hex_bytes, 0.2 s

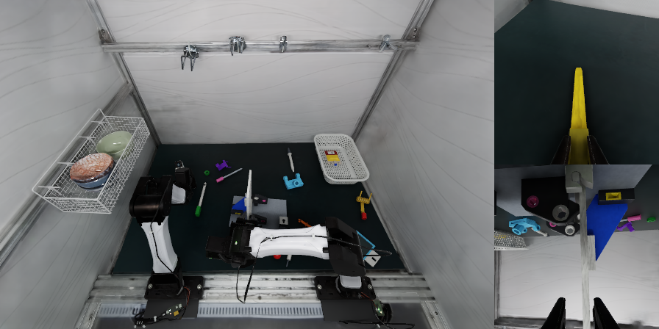R -2 691 328, 11 49 86, -99 -3 15, 22. L -330 840 617, -29 54 79, 94 1 34, 16. Camera 862, -1 76 65, 100 1 0

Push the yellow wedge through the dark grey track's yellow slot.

70968881B8C28E7AA9C258939185E37C47AA7F4FFF
